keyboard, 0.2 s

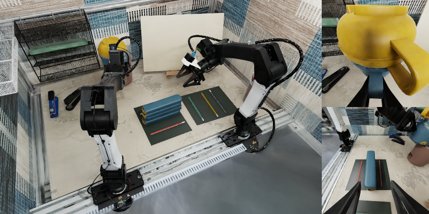R 101 662 771, -83 44 -34, -39 -3 92, 66. L -216 641 841, -25 42 87, 96 2 26, 19. Camera 851, 0 74 67, 100 0 0

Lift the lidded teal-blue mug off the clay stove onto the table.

R> d7 r1 w4 L> a3 s28 e4 x19
